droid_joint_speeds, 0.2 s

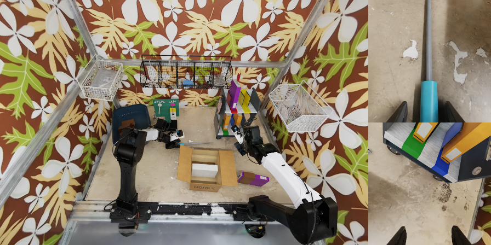R joints 12 65 50 -35 14 -27, 315 -280 164, 63 -12 -76, 39 -80 45, 48. L joints -15 122 72 -17 45 60, 395 78 13, 8 -75 -66, -100 -10 -1, 40. Camera -130 44 880, 63 0 -77, 1 -100 1

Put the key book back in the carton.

[-0.05, -0.01, 0.25, -0.73, -0.12, -0.47, 0.47, 0.00, 0.00, 0.00, 0.00, 0.00, 0.00, 0.58]
